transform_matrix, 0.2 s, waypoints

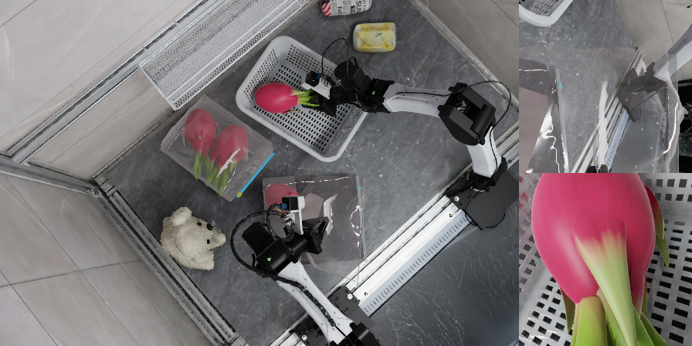R 516 -70 46, 52 62 -59, 59 -76 -27, 16. L 225 156 225, -6 -90 -44, -46 -36 81, 2. Camera 305 304 1351, 11 -9 -99, -65 -76 0
right matrix: 0.617 0.593 0.518 0.516 0.212 -0.759 0.616 -0.070 0.758 -0.271 -0.594 0.046; gripper: 0.016
left matrix: 0.885 -0.461 -0.062 0.225 -0.251 -0.362 -0.898 0.156 0.391 0.811 -0.436 0.225; gripper: 0.002

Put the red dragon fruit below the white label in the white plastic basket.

right matrix: 0.619 0.587 0.521 0.517 0.211 -0.764 0.610 -0.071 0.756 -0.268 -0.597 0.040; gripper: 0.009
left matrix: 0.885 -0.461 -0.062 0.226 -0.251 -0.361 -0.898 0.156 0.391 0.811 -0.435 0.226; gripper: 0.000
